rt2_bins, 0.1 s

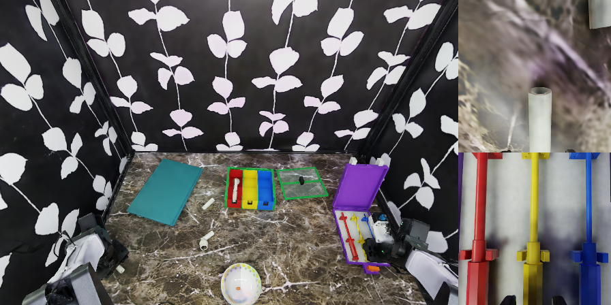R 258 -403 47, 50 -1 -87, -5 -100 -1, 25. L 193 446 40, 8 14 -99, 83 -56 -1, 35. Camera -60 57 836, 70 2 -72, 2 -100 -1

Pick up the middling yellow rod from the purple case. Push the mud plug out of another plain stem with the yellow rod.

0 127 128 123 129 130 129 184 127 127 125 127 129 128 156
